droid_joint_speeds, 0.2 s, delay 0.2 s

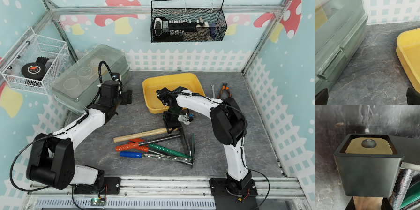R joints 41 122 93 -65 -15 115, 268 -21 43, -21 14 -97, -95 -26 17, 24. L joints -16 80 49 -1 -12 -4, 411 230 173, 84 -2 -54, -4 -100 -3, 94. Camera -123 35 829, 57 0 -82, 1 -100 0

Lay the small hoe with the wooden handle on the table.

[-0.09, 0.00, 0.79, -0.63, 0.07, -0.33, 1.00, 0.00, 0.00, 0.00, 0.00, 0.00, 0.00, 0.00]
